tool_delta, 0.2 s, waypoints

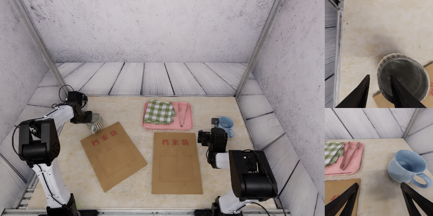R 256 793 537, 12 47 87, 99 -4 -12, 88. L -432 804 631, -11 89 45, 99 10 5, 41. Camera 880, 0 74 67, 100 0 0

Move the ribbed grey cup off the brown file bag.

L506499506500503500499
